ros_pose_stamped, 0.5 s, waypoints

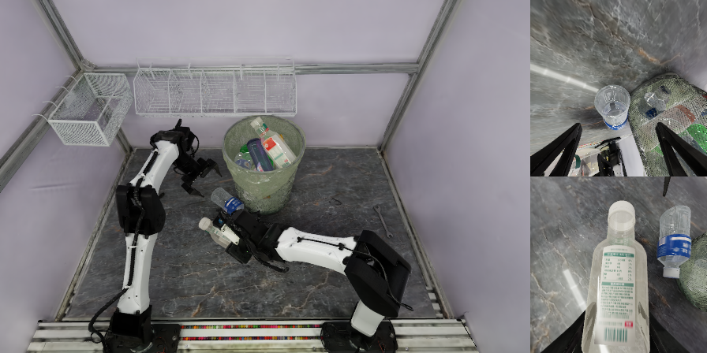R 246 50 95, 37 47 -80, 86 -51 10, 56. L 477 158 95, -3 -49 -87, 68 -65 34, 92. Camera -121 -40 885, 62 0 -78, -1 -100 0
right_pose: {position: {x: 0.2459, y: 0.0499, z: 0.0948}, orientation: {x: -0.817, y: -0.483, z: -0.294, w: 0.112}}
right_gripper: {position: 0.0561}
left_pose: {position: {x: 0.4768, y: 0.1579, z: 0.0955}, orientation: {x: 0.902, y: 0.351, z: -0.105, w: 0.229}}
left_gripper: {position: 0.0917}

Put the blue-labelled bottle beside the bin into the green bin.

right_pose: {position: {x: 0.2507, y: 0.0474, z: 0.1061}, orientation: {x: -0.816, y: -0.479, z: -0.306, w: 0.107}}
right_gripper: {position: 0.0508}
left_pose: {position: {x: 0.4657, y: 0.1599, z: 0.0793}, orientation: {x: 0.890, y: 0.372, z: -0.148, w: 0.218}}
left_gripper: {position: 0.0927}
